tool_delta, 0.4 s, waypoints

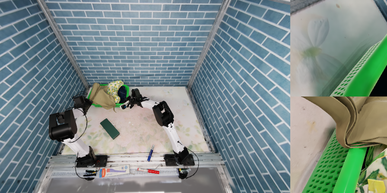R -196 788 581, -88 45 12, -33 -77 54, 17. L -503 782 591, -21 57 79, 56 -59 58, 19. Camera 879, 1 76 65, 100 -1 0

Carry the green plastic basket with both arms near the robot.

R556538453490484500483 L523546467487493505481
